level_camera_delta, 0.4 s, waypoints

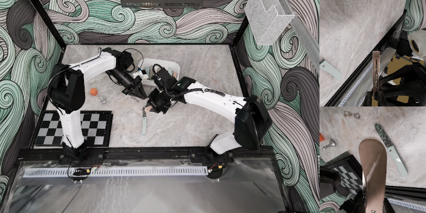R -39 702 364, -57 82 4, 68 50 -53, 23. L -65 694 417, 70 54 -47, 58 -81 -7, 7. Camera 847, 1 88 47, 100 -1 0

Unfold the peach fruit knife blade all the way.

R496495499502499504477 L501501498499499500499
